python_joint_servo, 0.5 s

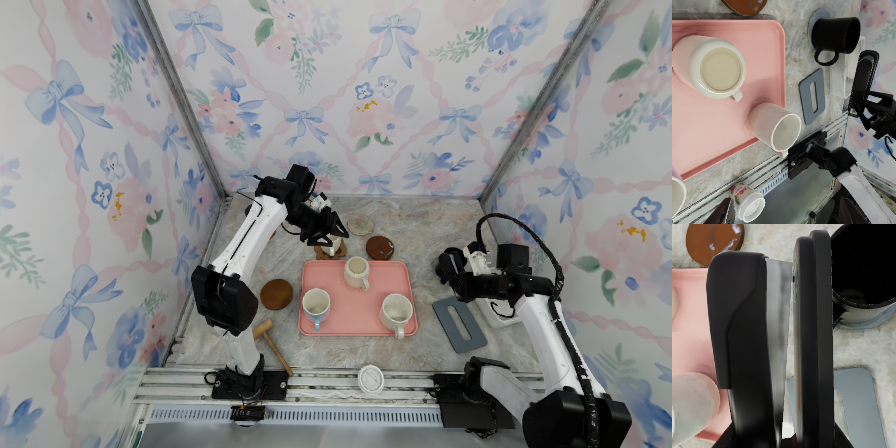R joints -9 58 49 -53 -20 -9, 247 -287 163, 48 27 -84, 14 -96 -23, 43. L joints -20 102 109 -79 42 -26, 315 74 282, -2 -70 -71, 1 -71 70, 55. Camera -133 79 902, 63 0 -78, 1 -100 1
right.servo_j([-0.161, 1.013, 0.849, -0.924, -0.349, -0.160])
right.gripper.move(0.043)
left.servo_j([-0.341, 1.778, 1.905, -1.386, 0.728, -0.461])
left.gripper.move(0.055)

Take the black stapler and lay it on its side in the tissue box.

right.servo_j([-0.700, 1.214, 0.849, -0.838, -0.474, -0.900])
right.gripper.move(0.000)
left.servo_j([-0.340, 1.778, 1.905, -1.392, 0.729, -0.456])
left.gripper.move(0.056)
